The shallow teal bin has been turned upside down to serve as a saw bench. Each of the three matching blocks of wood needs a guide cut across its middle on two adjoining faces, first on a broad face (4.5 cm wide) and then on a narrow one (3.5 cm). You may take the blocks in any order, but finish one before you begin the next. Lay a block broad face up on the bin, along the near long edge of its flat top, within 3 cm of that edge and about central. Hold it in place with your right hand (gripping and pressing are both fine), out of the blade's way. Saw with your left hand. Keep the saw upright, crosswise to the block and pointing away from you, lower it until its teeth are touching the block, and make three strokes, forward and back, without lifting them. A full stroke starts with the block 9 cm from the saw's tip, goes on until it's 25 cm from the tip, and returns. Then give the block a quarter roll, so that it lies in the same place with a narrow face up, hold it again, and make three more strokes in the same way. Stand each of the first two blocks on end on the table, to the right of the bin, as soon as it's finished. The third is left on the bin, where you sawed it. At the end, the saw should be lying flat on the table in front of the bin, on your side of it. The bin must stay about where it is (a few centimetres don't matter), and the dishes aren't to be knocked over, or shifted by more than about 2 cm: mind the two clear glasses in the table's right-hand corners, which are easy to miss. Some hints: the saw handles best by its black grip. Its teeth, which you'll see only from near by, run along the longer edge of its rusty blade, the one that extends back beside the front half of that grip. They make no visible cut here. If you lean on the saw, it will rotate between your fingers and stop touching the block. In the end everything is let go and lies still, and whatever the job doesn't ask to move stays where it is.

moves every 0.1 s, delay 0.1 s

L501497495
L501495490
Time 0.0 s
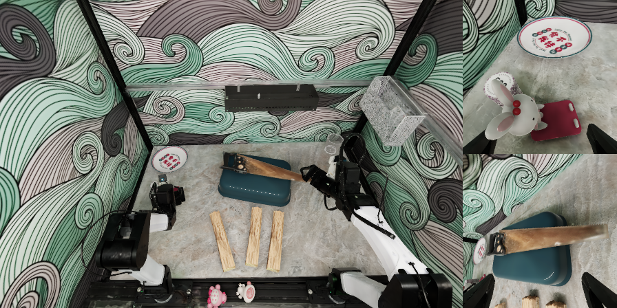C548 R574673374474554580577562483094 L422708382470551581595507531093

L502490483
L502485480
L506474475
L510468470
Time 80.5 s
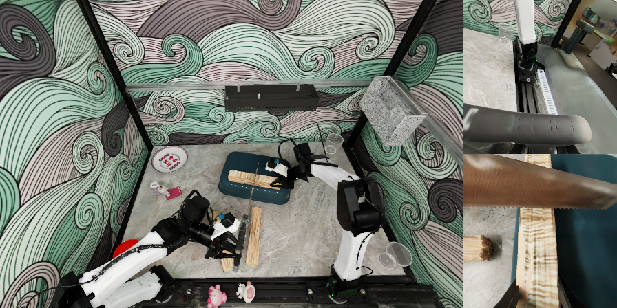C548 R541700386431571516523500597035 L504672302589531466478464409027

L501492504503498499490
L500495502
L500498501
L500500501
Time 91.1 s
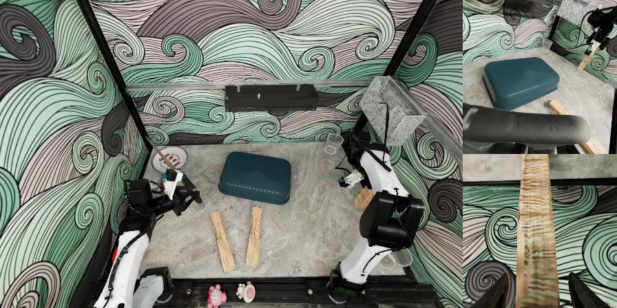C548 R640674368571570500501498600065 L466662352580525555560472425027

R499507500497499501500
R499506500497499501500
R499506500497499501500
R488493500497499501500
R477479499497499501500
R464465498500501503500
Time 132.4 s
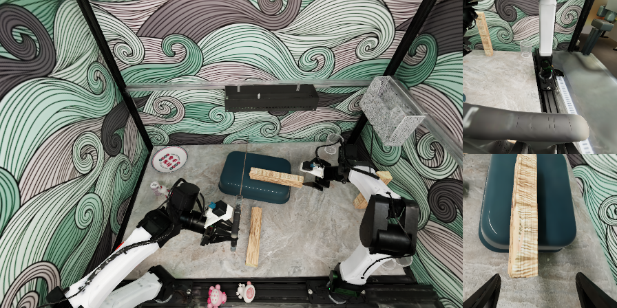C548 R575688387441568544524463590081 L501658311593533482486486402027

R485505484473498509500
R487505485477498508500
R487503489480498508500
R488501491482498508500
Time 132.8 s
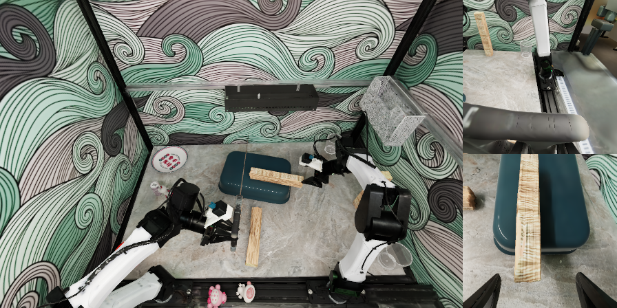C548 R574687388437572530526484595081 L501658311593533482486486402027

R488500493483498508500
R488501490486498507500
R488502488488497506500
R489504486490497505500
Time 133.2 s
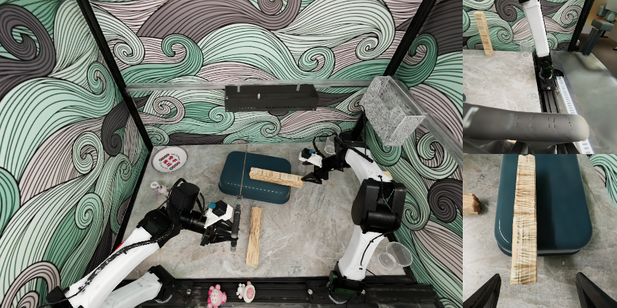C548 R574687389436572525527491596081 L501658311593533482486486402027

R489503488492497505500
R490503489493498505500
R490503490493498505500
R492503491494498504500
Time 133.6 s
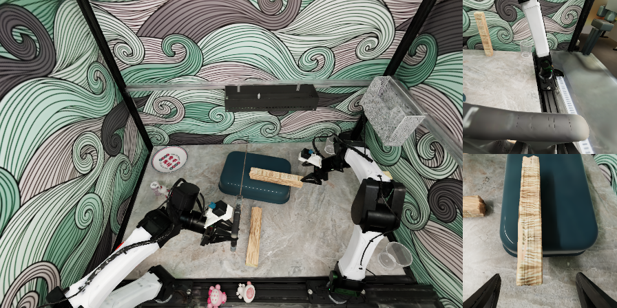C548 R572687388434572521526495596081 L501658311593533482486486402027

R495503494496498503500
R498500497
R499498499
hold
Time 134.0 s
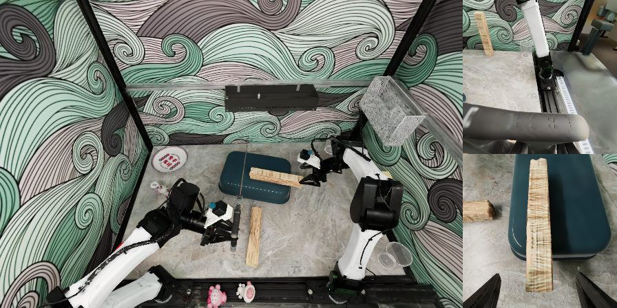C548 R571688386432571517525501597081 L501658311593533482486486402027

hold
hold
R496510502
R492517503
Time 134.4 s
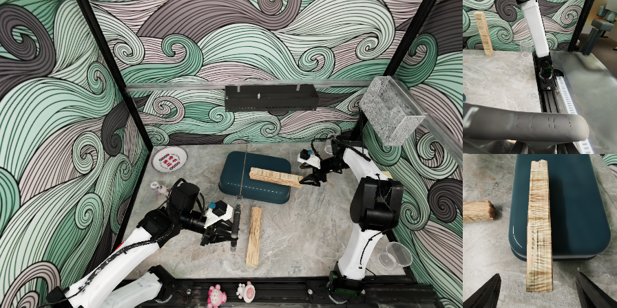C548 R571687386431571517524500597081 L501658311593533482486486402027

R489523503
R492520502
R495518504
R497517505500503500500
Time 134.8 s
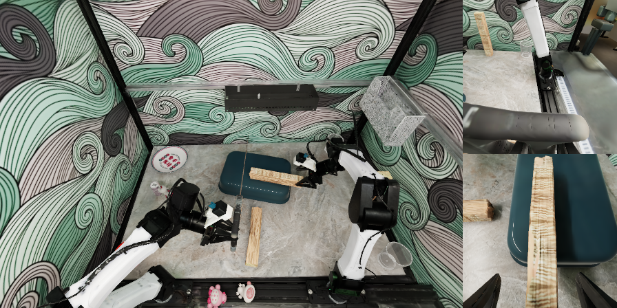C548 R568692386431570517522499597081 L501658311593533482486486402027

R496518503499503500500
R495518502499503500500
R495516503
R496516503
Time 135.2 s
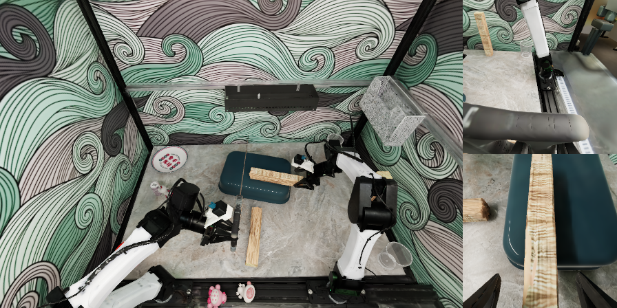C548 R566695387431570518523498597081 L501658311593533482486486402027

R497515503
R498515502
R499513501
R500511501
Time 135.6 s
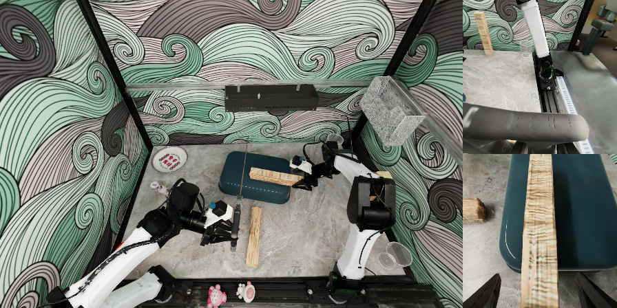C548 R565697388431570519524497597081 L501658311593533482486486402027

R500509500
R500509499
R500509499497502499500
R500509499497502499500
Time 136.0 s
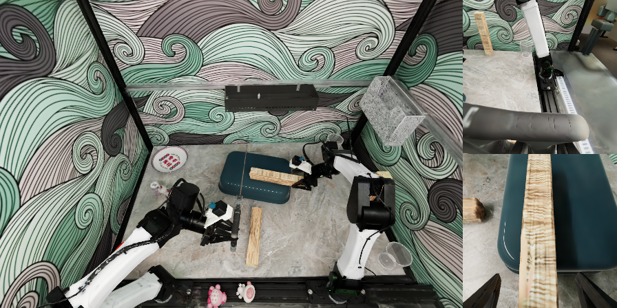C548 R565698388431570519524497597081 L501658311593533482486486402027

R501507499
R501505499
R502503500
R502502501
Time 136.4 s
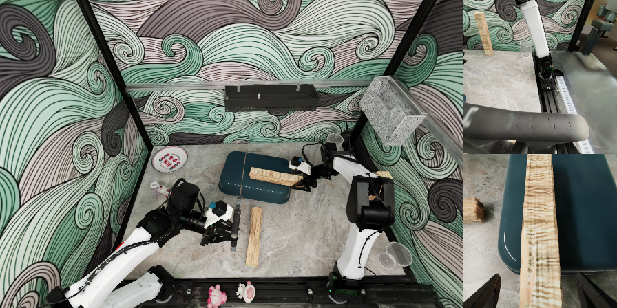C548 R564699388431570518525500597081 L501658311593533482486486402027

R502502501
R502501500
hold
hold
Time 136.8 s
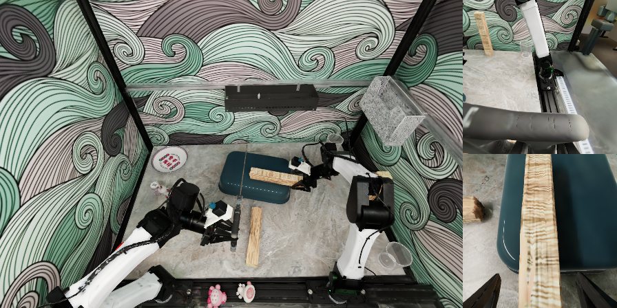C548 R565700388432571518525500597081 L501658311593533482486486402027

hold
hold
R500499500501499500460
R500499500501499500460
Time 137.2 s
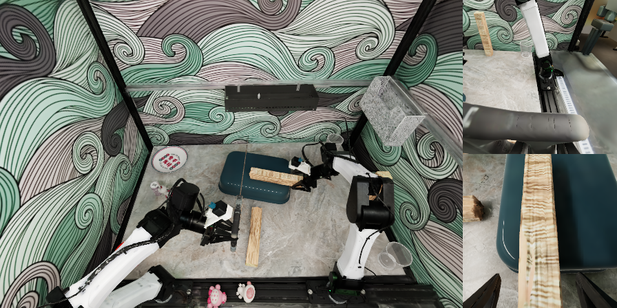C548 R565700388432571518526500597072 L501658311593533482486486402027

R500499500501499500460
R500499500500500500460
R500499499500500500467
R500499499500500500467
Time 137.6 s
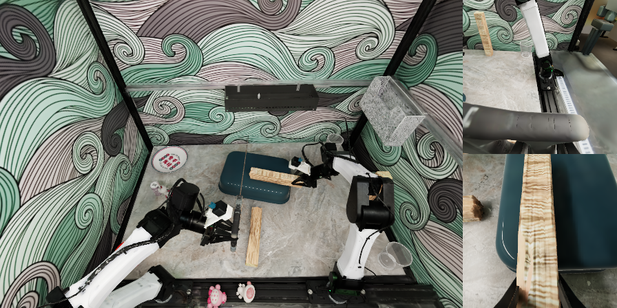C548 R565700388432571519526499597035 L501658311593533482486486402027

R500499499500500500466
R498486500502499504490
R497473501503499508490
R493461502505499512490
R488450503506499515490
R478447507508500516490
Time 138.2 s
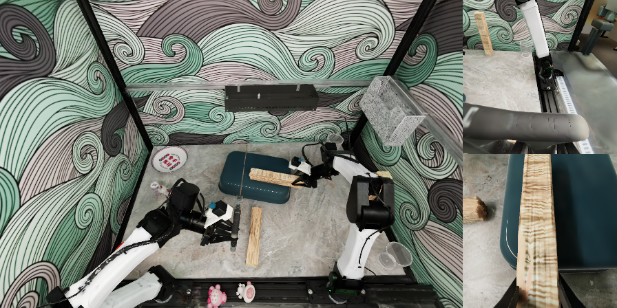C548 R565699387431571517525502597035 L501658311593533482486486402027

R470445508509500516490
R460455508508501512490
R453463509508501509490
R454471508508501508490
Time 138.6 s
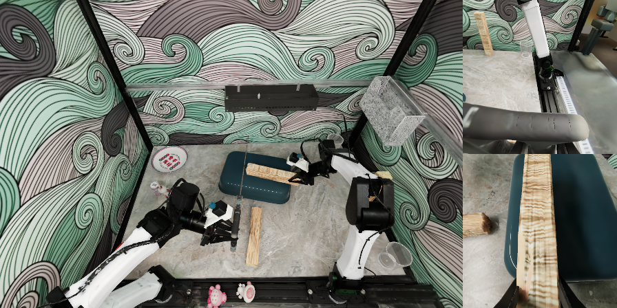C548 R558694388428567518526502596035 L501658311593533482486486402027

R470476507507502507490
R479478507506502505490
R483477508507502504490
R483477507508501504490
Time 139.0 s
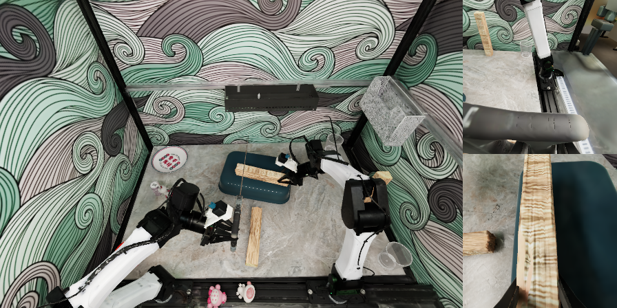C548 R549694387427566517526504596035 L501658311593533482486486402027

R481478505508499504490
R483477504508499504490
R485476505508499504490
R487477506508500504490
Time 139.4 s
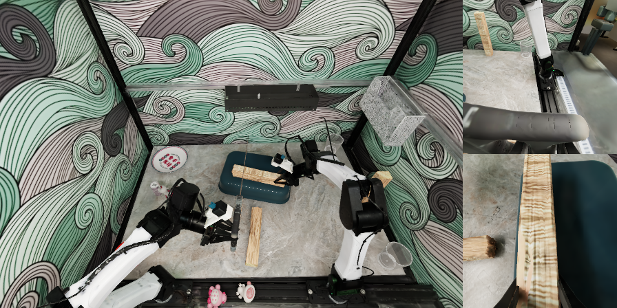C548 R545695387428568516526505597035 L501658311593533482486486402027

R487477505508500504490
R486478505508500505490
R489477506508499505490
R491475507509499505490
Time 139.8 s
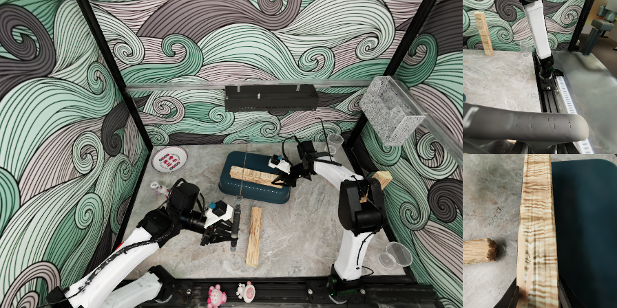C548 R542696386429568515526506596035 L501658311593533482486486402027

R493473508509500505490
R494473508509500505490
R494473508509500505490
R493473508510499505490
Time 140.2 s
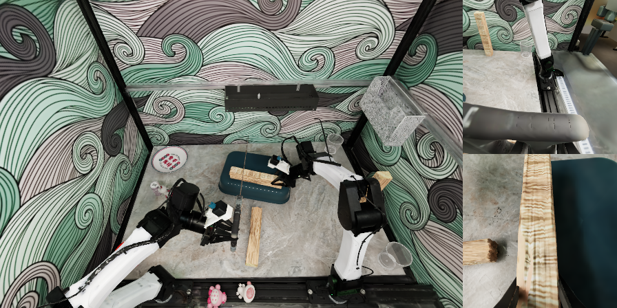C548 R542696386429569515526506596035 L501658311593533482486486402027

R494474507509499505490
R494479505507499505490
R495487503504499504490
R496494502501499503490
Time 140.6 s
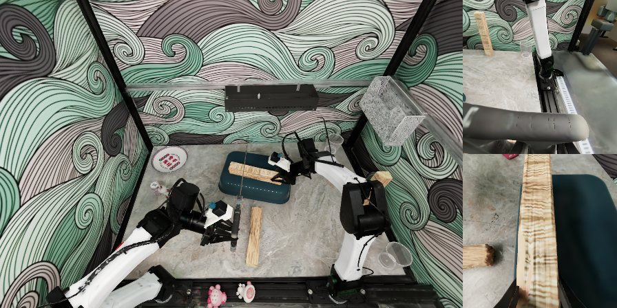C548 R541690388427566521526499596035 L501658311593533482486486402027

R497498500
R498499500
hold
hold
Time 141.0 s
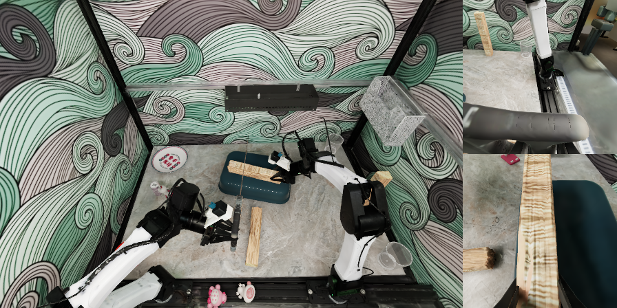C548 R540690388426564520526499597035 L501658311593533482486486402027

hold
hold
R501502500
R501503500
